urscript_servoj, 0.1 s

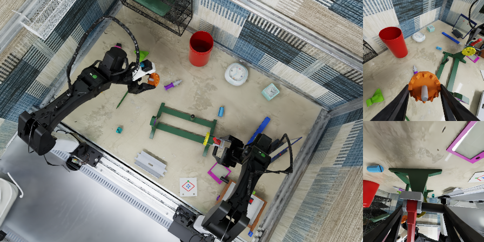R joints -3 103 77 -67 -40 74, 320 -215 119, -2 64 -77, -98 -15 -10, 75. L joints -9 87 71 -29 33 23, 392 155 222, 50 -62 -61, -74 -67 8, 56. Camera 163 -126 1189, 16 9 -98, 53 -85 0
servoj([-0.0562, 1.7999, 1.3449, -1.1752, -0.6902, 1.2994]) # right
rq_move(44) # right
servoj([-0.1499, 1.5118, 1.2364, -0.5129, 0.5709, 0.4096]) # left
rq_move(96) # left

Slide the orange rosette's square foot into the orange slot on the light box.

servoj([-0.0562, 1.7993, 1.3440, -1.1739, -0.6903, 1.2999]) # right
rq_move(59) # right
servoj([-0.1523, 1.5159, 1.2373, -0.5153, 0.5677, 0.4071]) # left
rq_move(212) # left
